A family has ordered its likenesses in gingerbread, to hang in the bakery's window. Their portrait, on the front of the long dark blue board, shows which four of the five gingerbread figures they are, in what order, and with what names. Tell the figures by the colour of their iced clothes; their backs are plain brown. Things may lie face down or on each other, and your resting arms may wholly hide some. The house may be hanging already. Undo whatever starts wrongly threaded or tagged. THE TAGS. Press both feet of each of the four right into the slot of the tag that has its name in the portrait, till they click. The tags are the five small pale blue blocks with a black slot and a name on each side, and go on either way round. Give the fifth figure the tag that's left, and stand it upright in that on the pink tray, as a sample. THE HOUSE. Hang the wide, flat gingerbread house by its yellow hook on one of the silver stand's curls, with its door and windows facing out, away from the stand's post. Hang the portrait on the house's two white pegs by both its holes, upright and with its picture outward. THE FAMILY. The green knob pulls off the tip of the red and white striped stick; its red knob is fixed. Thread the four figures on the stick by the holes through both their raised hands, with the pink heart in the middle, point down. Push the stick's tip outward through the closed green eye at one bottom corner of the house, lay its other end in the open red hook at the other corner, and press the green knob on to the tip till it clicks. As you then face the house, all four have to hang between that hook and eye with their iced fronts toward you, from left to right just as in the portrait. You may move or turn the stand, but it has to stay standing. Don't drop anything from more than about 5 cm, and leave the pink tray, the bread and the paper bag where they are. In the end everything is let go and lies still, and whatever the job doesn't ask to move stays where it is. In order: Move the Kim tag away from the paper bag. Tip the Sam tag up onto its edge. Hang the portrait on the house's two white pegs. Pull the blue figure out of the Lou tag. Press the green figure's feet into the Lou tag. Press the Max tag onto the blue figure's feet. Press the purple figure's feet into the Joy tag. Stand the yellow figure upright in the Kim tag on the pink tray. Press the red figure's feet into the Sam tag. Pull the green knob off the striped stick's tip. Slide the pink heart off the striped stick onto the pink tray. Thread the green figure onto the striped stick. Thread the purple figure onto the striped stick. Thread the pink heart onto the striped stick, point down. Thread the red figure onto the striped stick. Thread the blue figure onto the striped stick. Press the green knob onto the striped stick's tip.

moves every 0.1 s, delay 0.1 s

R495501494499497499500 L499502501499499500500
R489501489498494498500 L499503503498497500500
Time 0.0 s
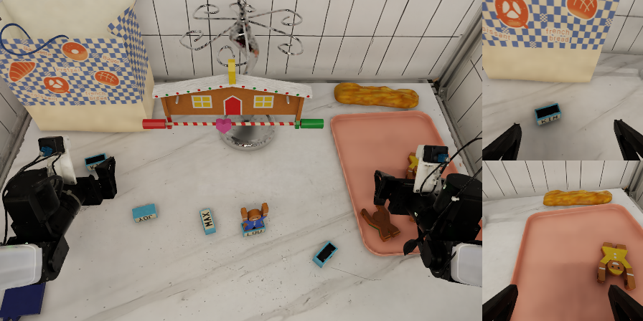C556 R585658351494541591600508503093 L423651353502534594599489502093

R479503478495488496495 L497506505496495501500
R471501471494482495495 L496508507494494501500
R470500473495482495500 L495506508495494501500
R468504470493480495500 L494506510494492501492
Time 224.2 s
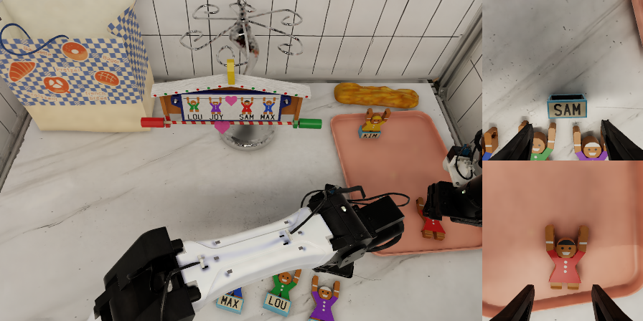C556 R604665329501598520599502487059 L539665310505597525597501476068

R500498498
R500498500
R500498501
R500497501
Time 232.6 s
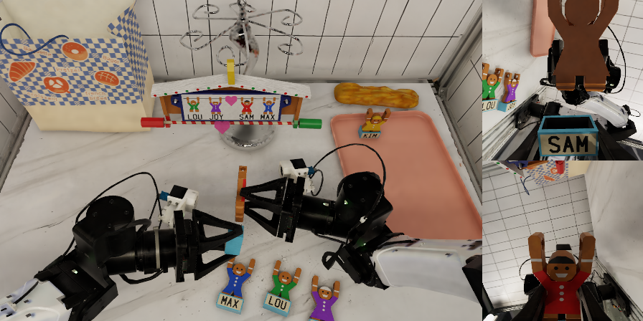C556 R501632321403502525497598480035 L501631304596518519513404525047

R499485500506500504490 L501477504508502492490
R499486500506500503490 L502476504509502493490
R499488500506500503490 L503476504509502493490
R499491500504500502490 L503476507509502493490
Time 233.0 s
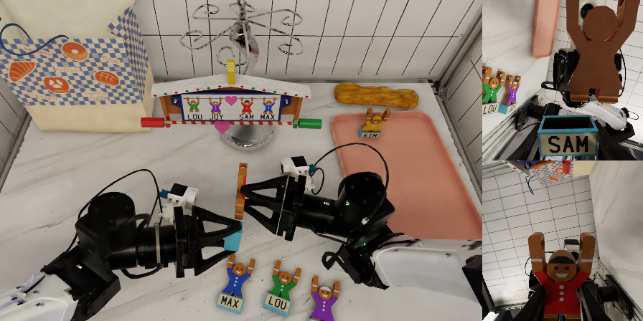C556 R501630322403500526495598482035 L501632306597517519512404526047

R499493500503500501490 L502477506509502494490
R500496500 L502476503509502494490
R500496500 L502475500509502494490
R500497500 L502477499509502494490
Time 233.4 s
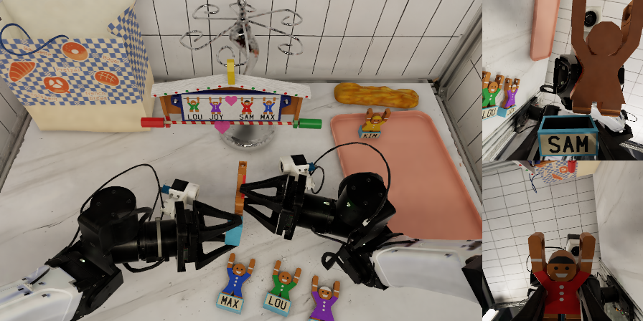C556 R501629321403498526494599484035 L501632308597517518512404526047

R500497500 L502477499509501494490
R500497501 L502477499509501494490
L501480499507501495490
L501483499506501496490
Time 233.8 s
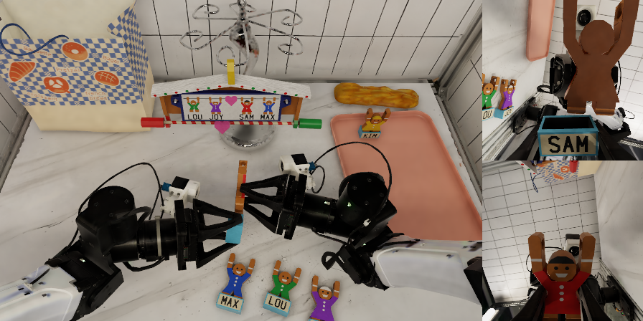C556 R501628321403497526493599486035 L501630308597514518509403522047

L500488499504501497490
R500502500 L500494499
hold
hold
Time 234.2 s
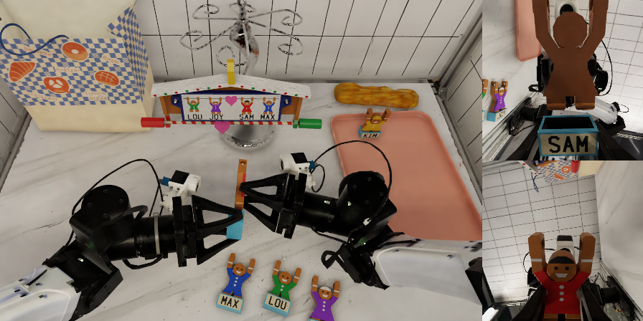C556 R501628321403497526494599486035 L502626308598510518507402518047

L500502500
L500502500
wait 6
L501501503
L502501506
L503501506
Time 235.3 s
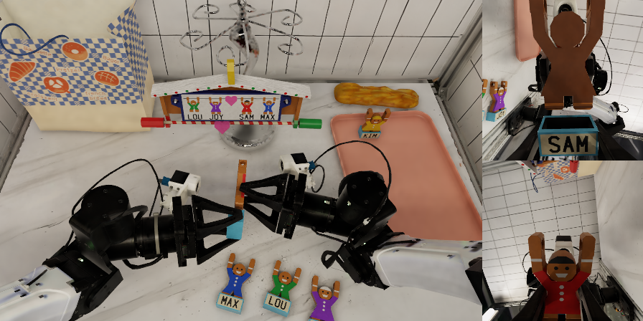C556 R501628321403498526494599485035 L502626308598510518506402518047

L503502509
L502504510499499501490
L502504509
L501504508
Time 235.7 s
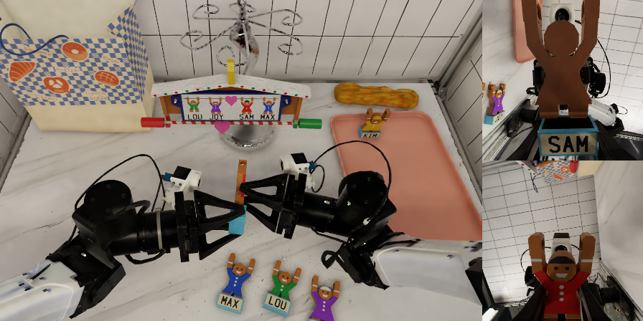C556 R501628321403498526494599485035 L502625310598510518506402518047

L501504507
L501504506
L501503505
L500502504
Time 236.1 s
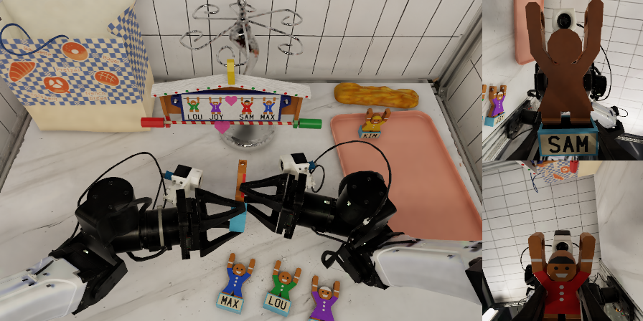C556 R501628321403498526494599485035 L503626311598510519507402519047

L500501504
L500502503
L501502503
L501502502
L500500502
hold
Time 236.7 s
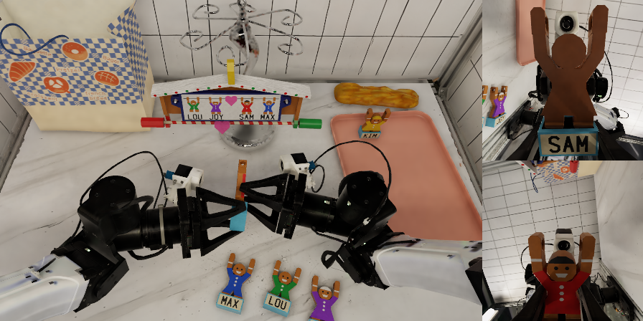C556 R501628322403498526494599485035 L503627312598511519507402519047

hold
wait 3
L500500502
L500501505
L500502510
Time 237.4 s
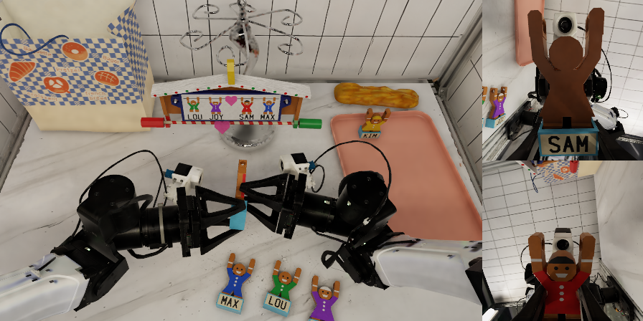C556 R501628322404498526494599485035 L503626312598510518507402519047

L500502515
R500500498 L500503519
R499500496 L500503520
R498500495 L499503516
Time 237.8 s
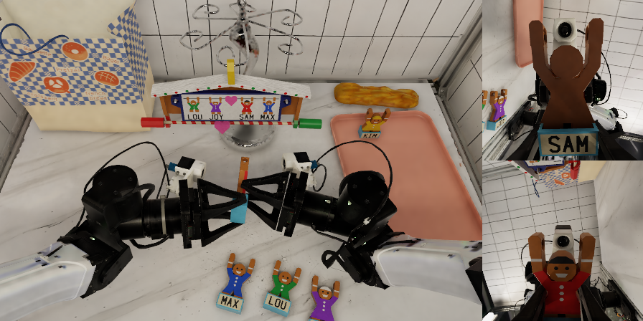C556 R502628323404498529493599486035 L503627315598510515507402518047

R497500493500496500490 L498503514499496500490
R496500492500495500490 L497503513498495500490
R496500492500495500490 L497502513499494501490
R496500492500495500490 L497502513500494501490
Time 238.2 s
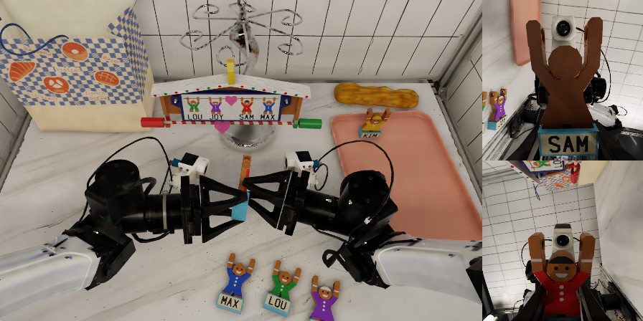C556 R502628324405498531493599485035 L504627316599509512506402517047

R496500492501496500490 L497502513499493501490
R497500493500496500490 L497503513498493501490
R497500493500496500490 L497502513499493501490
R497500493501496500490 L498502513500493501490
R497500493500496500490 L498502509500493501490
R497500493500496500490 L498501506500493501490
R497500493500496500490 L498501503500493501490
R497500493500496500490 L498501501499493501490
R497500493501496500490 L498501498499493501490
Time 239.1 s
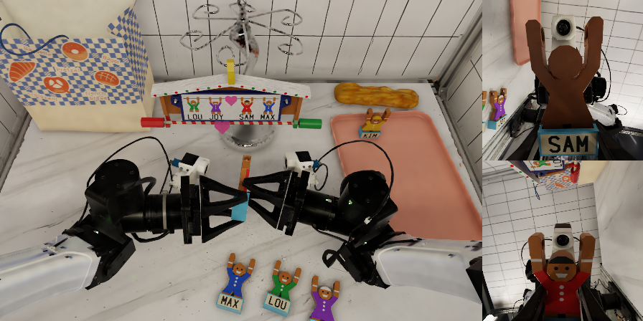C556 R502628324405498530493599485035 L503627316599509512507402517047

R497500494500497500490 L498501496500493501490
R498500496 L498501497500493500490
R498501498 L498502499499494500490
L498501501499494500490
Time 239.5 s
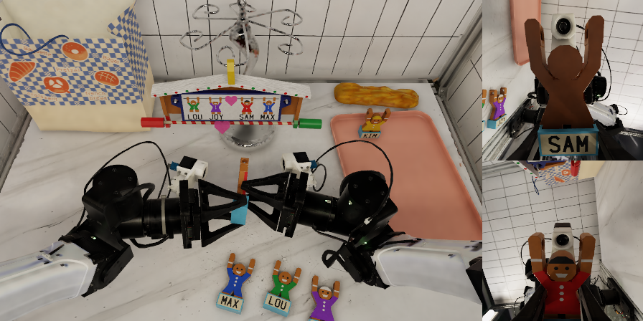C556 R501628322404498527493599486035 L503626314599509514506402517047

L499502501499495501490
L499502501499495501490
L499502502499495501490
L498502503499495500490
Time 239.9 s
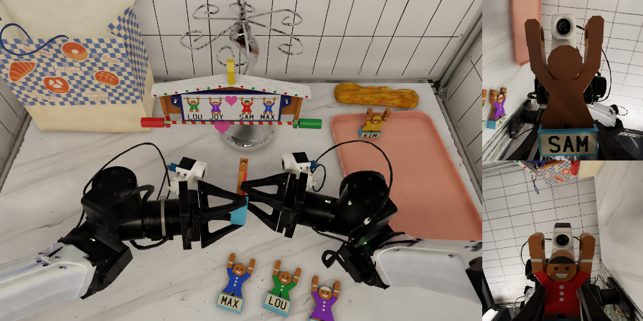C556 R501628322404498527494599486035 L503626314599509515506402517047

L499502503499496500490
L499501502
L499501502
L499501502
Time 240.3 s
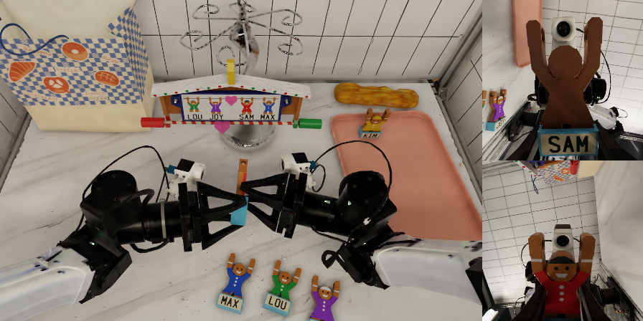C556 R501628322404498527494599485035 L503626314598509517506402517047

hold
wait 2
L500501501500500500518
L500501501500500500518
L500501501500500500516
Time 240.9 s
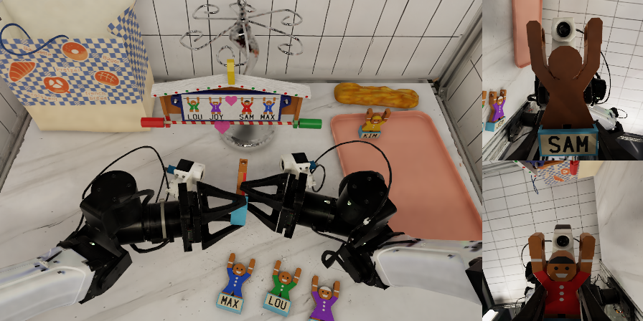C556 R499628319402498521495599485035 L502627316597509522505402517063

R508500512500506500490 L501500493500505500500
R512500520500509500490 L503500489500507500500
R511500518500509500490 L503500489500507500500
R507500513500507500490 L499498489500507500500
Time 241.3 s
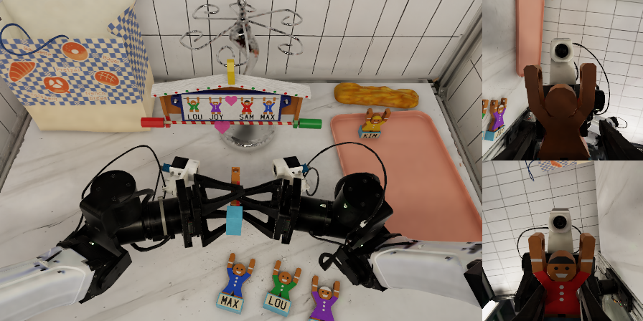C556 R499628318402498520495599485035 L502627317596510525505402518064

R503500508500505500490 L495496489500506500500
R502500505500503500490 L486492490500505500500
R501500503 L478488488500504500500
L473486486500504501500
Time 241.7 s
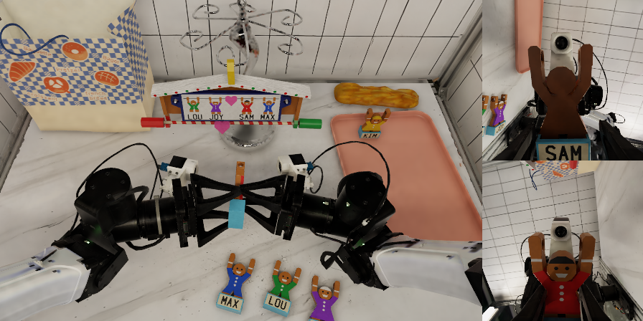C556 R500628321403498525494599485035 L500625317597509522505402518064

L472487484500504501500
R500503500 L477489485500504501500
R500503500 L483496485499505501500
R503506500500499496490 L491505488500505503500
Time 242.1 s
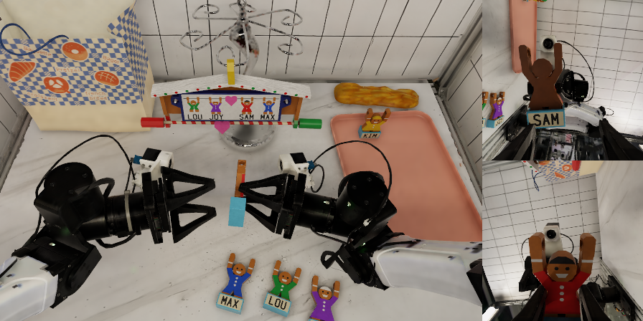C556 R501627321403497525493599486035 L490618315597507524504401515064

R506508500500499493490 L494509491503504503500
R514512498500497486490 L494509497511503505500
R519515496501495481490 L492509501518502505500
R522518494500493476490 L490509505523501506500
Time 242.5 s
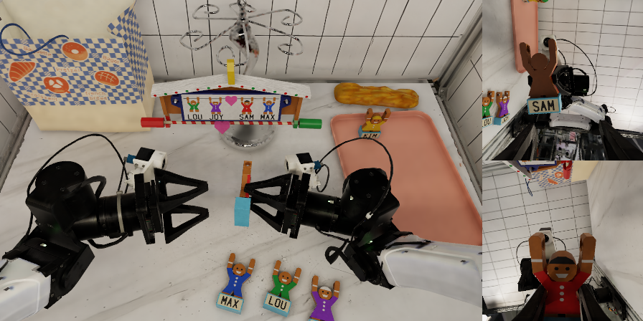C556 R505630322404507528504599486035 L488619316597508524507400507064

R522524493499492474490 L490510507526500507500
R522530490497491472490 L491509507528500508500
R524534487495491471490 L491507507529501508500
R525534486495491471490 L491507507530501508500
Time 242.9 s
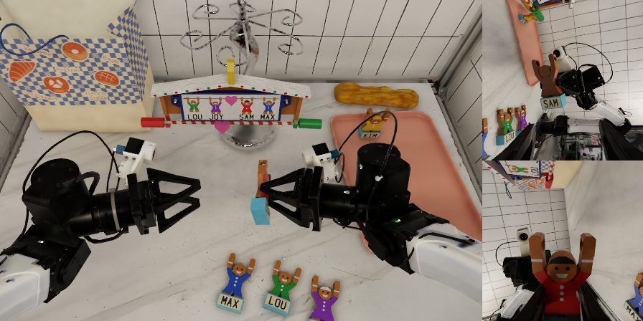C556 R512634324407527526525596489035 L485621319596509528513402488064

R527531485496491471490 L490506508530500508500
R529530486497492471490 L491505507531500509500
R530529487497493471490 L491505507531500509500
R530530488496494471490 L491506508530500510495
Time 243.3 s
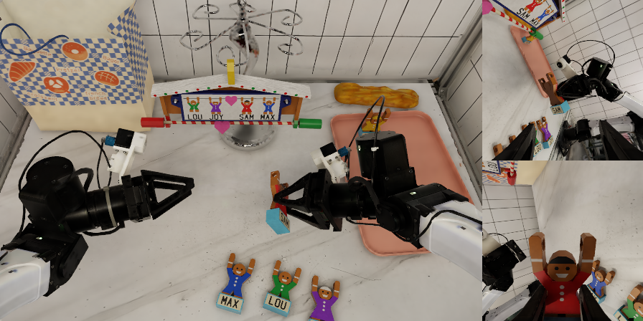C556 R520641323417552521551585491035 L481623323594509533522410463064

R531531489495494471490 L491507509530500510495
R531531490495494470490 L491507509530500511500
R532530491496494470490 L491505509530500511500
R533528492496495471490 L491504509530500511500
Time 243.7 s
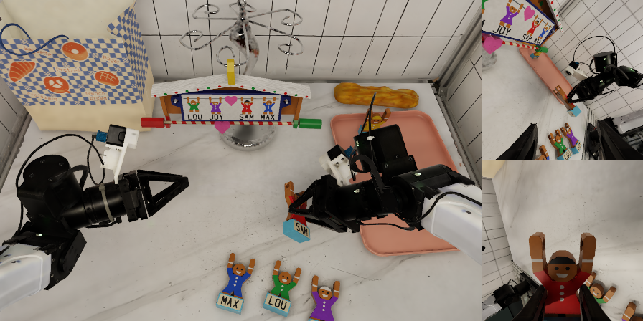C556 R529649322437575517576565494035 L477625327592509538533427439060

R533526492497495471490 L491503509530500511500
R532525493497495471490 L491503510530500512500
R532524494497495471490 L491502510530499512500
R532524495497496471490 L491502511531499513500
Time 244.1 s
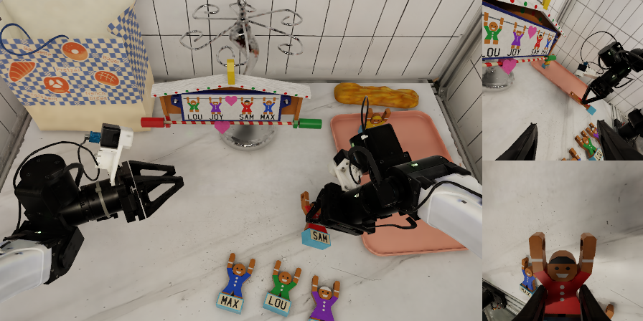C556 R539657321459590516591542497035 L474627331590509543541449425060

R531523494497495470490 L491501512531499513500
R531523494497496471490 L490501513530499513495
R530522495497496472490 L490501514530498513495
R524523496498497478490 L490499515530498514500
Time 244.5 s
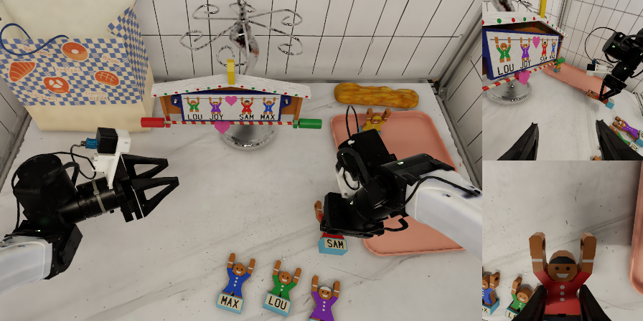C556 R547663321481597515598519501035 L471630334588509546547471416056

R518526496497498484490 L491498515531498514500
R511528495497499490490 L490498516530498515500
R506529495497499494490 L490499516530498515500
R502523496498499496490 L490499516529497515500
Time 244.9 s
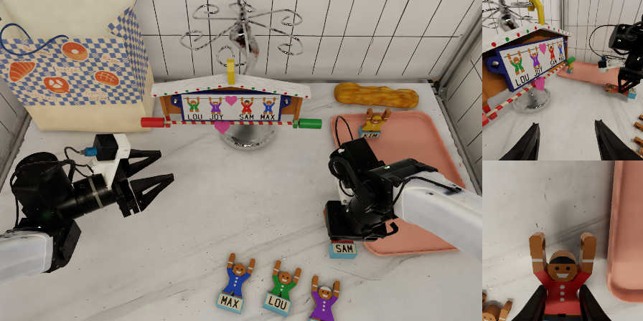C556 R552670320495599514600504503035 L468631337586508551551500414055

R499517498 L490500516529497516500
R498511498 L490500515528497516500
R498508497 L489500516528497516500
R499508495497500499490 L489501516527497517495
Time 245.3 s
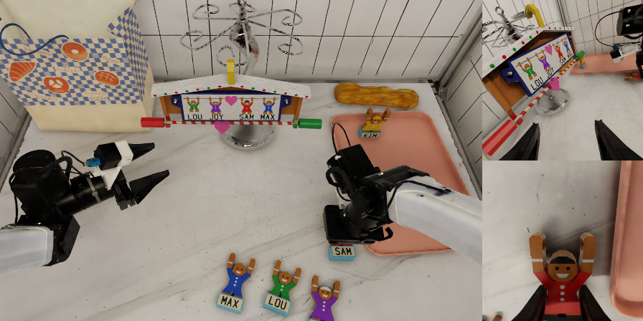C556 R553673321497599515600503503035 L464633342583507556551532420055

R499507494496500499490 L490501516527497517495
R499507493496500499490 L490501515527497517500
R500507492496500499490 L490502515526497517500
R499506493496500499490 L489502516526497518500
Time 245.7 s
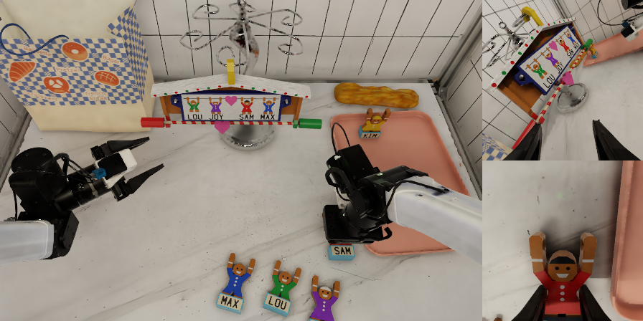C556 R553674321497599515600503503035 L462635346580506559547555431051

R500504494497500499490 L489501516526497518500
R500502496 L489502516525497519500
R500501497 L489503515525497519500
R500501497 L489504515524497519500
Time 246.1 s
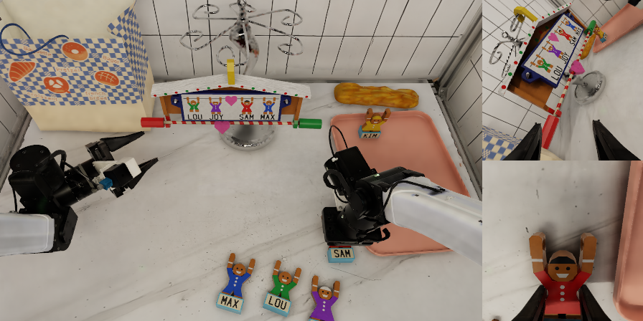C556 R552675321497599514600502504035 L458636350577505563537577448051

R500501497 L489504516524496519500
R500501498 L489504516523496519495
R500501498 L490503515522496518495
R500501498 L493502511517497514500
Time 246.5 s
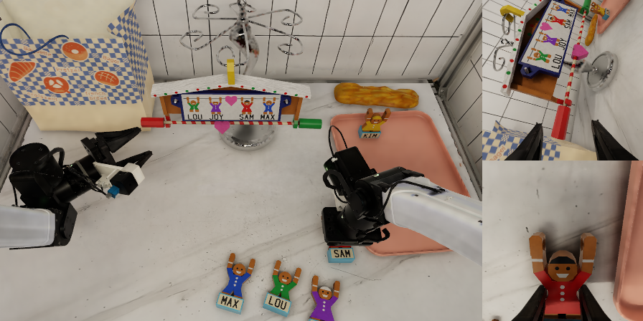C556 R552675321497599514600502504035 L454639355573504568522593471046

R500501498 L494502509514498513500
R500500498 L494502508512498511500
R500501498 L494502510512498511500
L494504509510498510500
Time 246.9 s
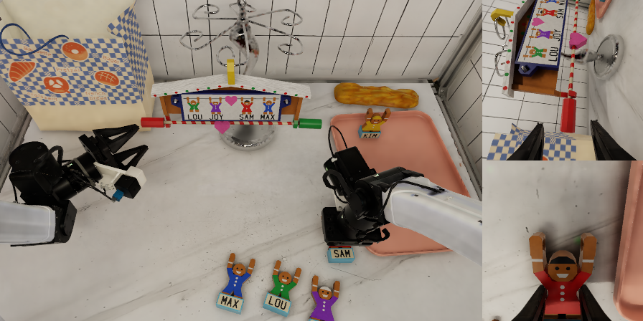C556 R552675320497599514600502504035 L453639357572503570512598483046

R500500498 L495504509510498510500
L494503508510498510500
L496503506507499507500
L497502504504499505500
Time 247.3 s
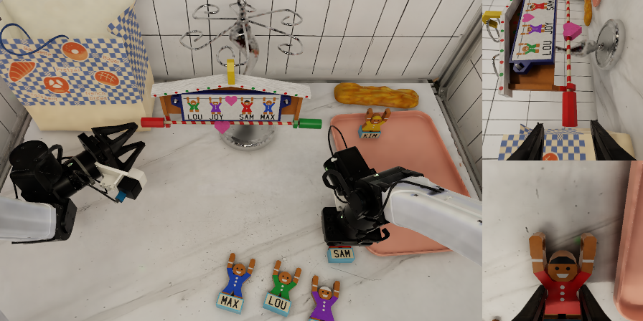C556 R552675320498599514600502504035 L451640359570503571503600493046

L499502503
L500501502
L500501502
L500501502
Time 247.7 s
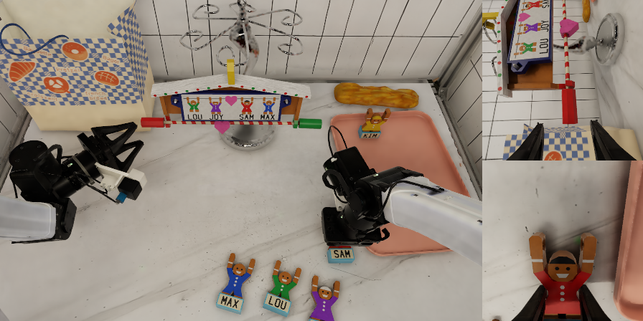C556 R552675320498599513600502503035 L450640360570503572500600496046

L500501502
L500503501
L500504500
L500504500
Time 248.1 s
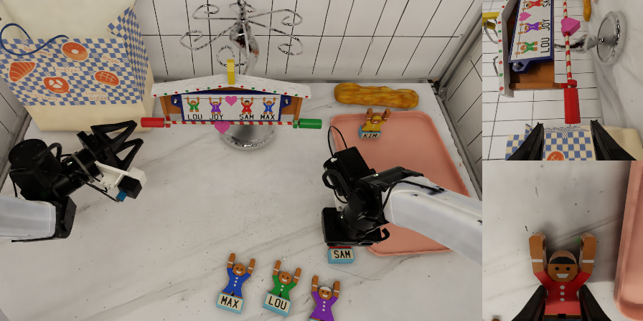C556 R552675320498599513600502504035 L450640360570503572499600497046

L500503500
L500502500
hold
hold
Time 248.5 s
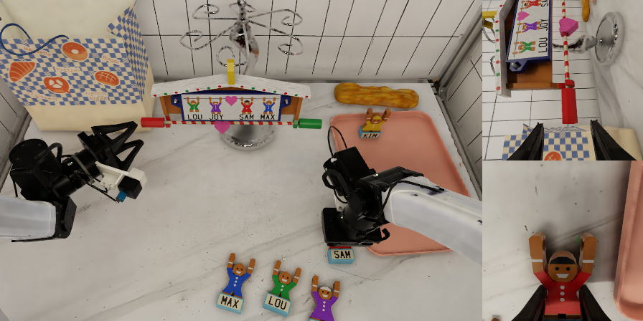C556 R552675320498599513600502504035 L450640360570504572500600496046

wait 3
R500500500500500500520
R500500501500500500520
R500500501500500500519
R499499505
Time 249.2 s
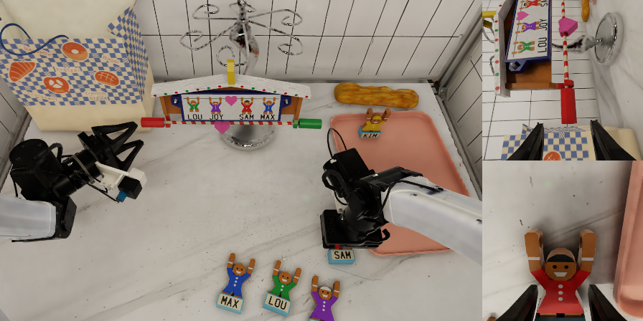C556 R553676318499600510600501504053 L450641360570504572500600495046

R498497508504500502500
R498497508504500502500
R498497507504500501500
R498493505503500501500
R498488504
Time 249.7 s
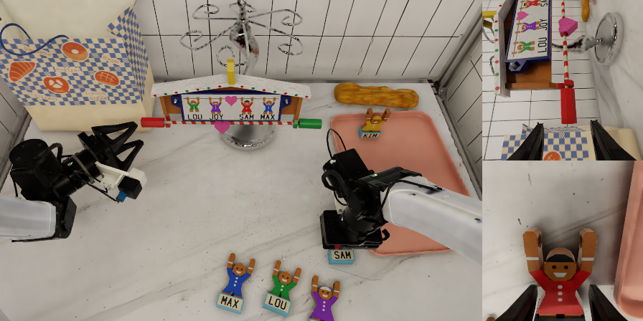C556 R553676319499599510600501504054 L450641360570504572500600495046

R499477502
R499465502
R499458502503499501500
R500457500503499500500
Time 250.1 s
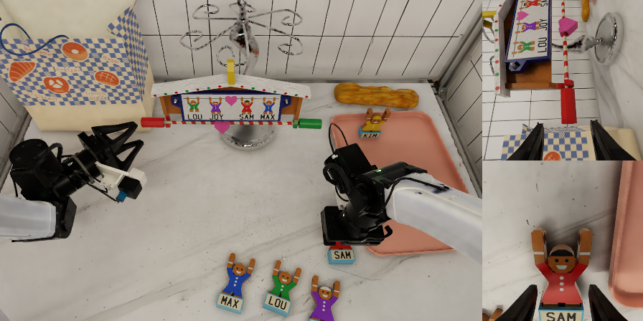C556 R553671320498599512600501503054 L450641360570504572500600495046

R501467500505494498500
R502475503508489496500
R502482508512484494500
R503484513516482492500
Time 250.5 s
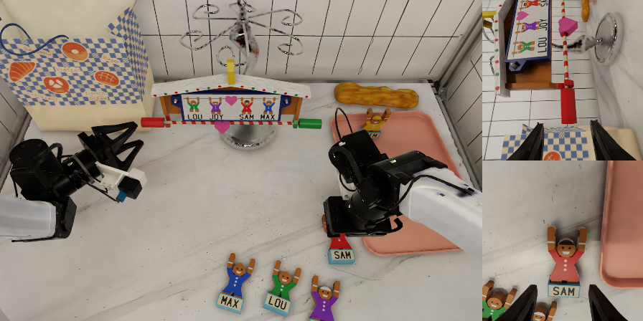C556 R552661321497598517600502509054 L450641360570504572500600495046

R503486517519480491500
R503487520520480491500
R502486524522480491500
R501485526523479492500
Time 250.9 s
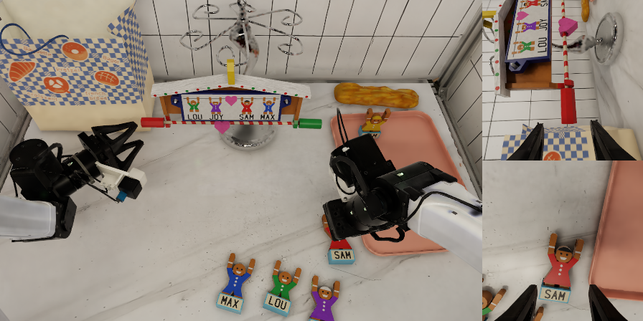C556 R552659323498595531596493527054 L450641360570504572500600495046

R500484526523479492500
R499482527524479492500
R499480528524479492500
R499480528524479492500
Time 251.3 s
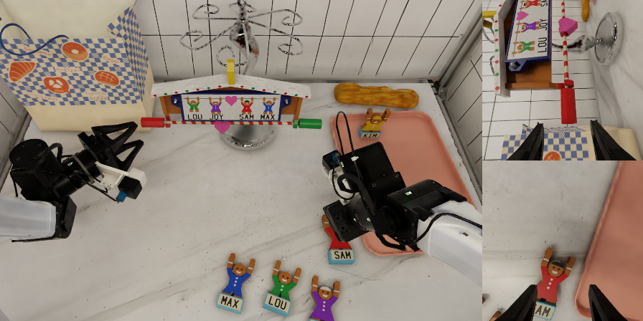C556 R552657327496589546588481544054 L450641360570504572500600495046

R499479529525479492496
R499478529525480493500
R499477529525480493500
R497475529525479494500
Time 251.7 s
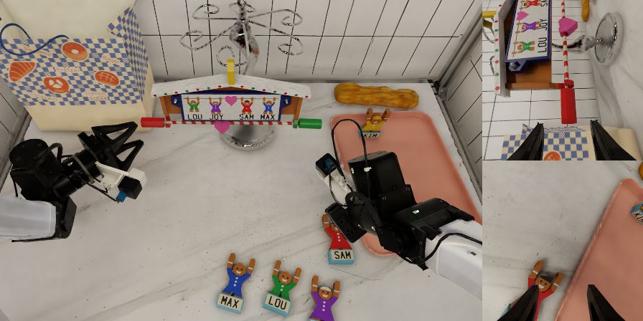C556 R552655332491580560575466557051 L450641360570504572500600495046

R495474528526478495500
R494474527526478495500
R493472527526477495500
R492470527526477495500
